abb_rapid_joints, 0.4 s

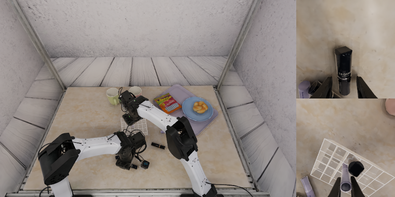R joints 42 128 114 -56 3 4, 391 36 99, 29 19 -94, 61 -79 3, 16. L joints -56 104 64 -51 0 54, 176 51 21, 0 0 -100, -94 33 0, 38. Camera -129 -57 884, 66 0 -75, 0 -100 0
T_ROB_R: MoveAbsJ [42.5,128.2,114.4,-56.2,3.2,3.6], vmax, fine, tool0;
T_ROB_R: g_MoveTo 15.8;
T_ROB_L: MoveAbsJ [-55.6,104.2,64.2,-50.7,0.4,53.7], vmax, fine, tool0;
T_ROB_L: g_MoveTo 38.0;

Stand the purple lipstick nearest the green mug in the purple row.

T_ROB_R: MoveAbsJ [42.5,128.4,115.3,-56.5,3.0,3.3], vmax, fine, tool0;
T_ROB_R: g_MoveTo 0.0;
T_ROB_L: MoveAbsJ [-55.6,104.3,64.2,-50.7,0.1,53.7], vmax, fine, tool0;
T_ROB_L: g_MoveTo 38.3;
